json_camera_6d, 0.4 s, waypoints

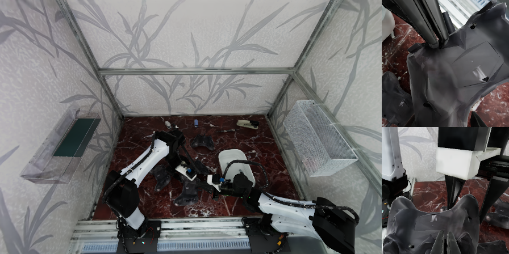R 37 262 706, -98 -6 18, 16 -79 59, 2. L -31 238 752, 40 79 46, -66 60 -45, 52. Camera 912, 0 -62 -79
{"right": {"position": [0.037, 0.262, 0.706], "rotation": [-0.108, -0.607, -0.788, 0.162, -0.792, 0.588], "gripper": 0.002}, "left": {"position": [-0.031, 0.238, 0.752], "rotation": [0.631, 0.124, -0.766, -0.664, 0.596, -0.451], "gripper": 0.052}}

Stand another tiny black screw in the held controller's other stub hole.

{"right": {"position": [0.037, 0.262, 0.708], "rotation": [-0.111, -0.613, -0.783, 0.166, -0.788, 0.593], "gripper": 0.000}, "left": {"position": [-0.031, 0.238, 0.753], "rotation": [0.631, 0.124, -0.766, -0.664, 0.596, -0.451], "gripper": 0.011}}
